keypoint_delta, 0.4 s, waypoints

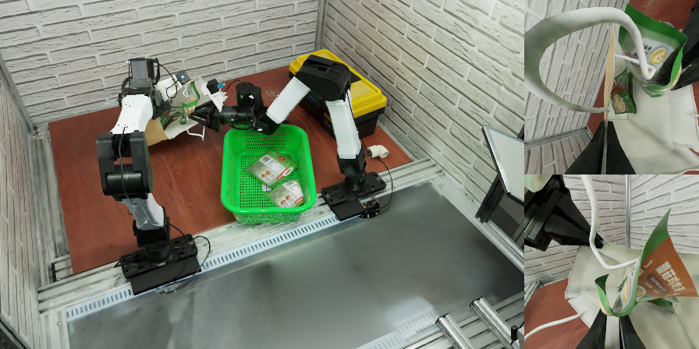R -212 836 1086, -100 3 9, 9 7 99, 14. L -306 768 1070, -5 58 81, 55 70 -46, 2. Camera 1025, 0 71 70, 100 0 0

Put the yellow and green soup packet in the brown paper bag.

R498498500501490512498487485 L500500500498497502503503498
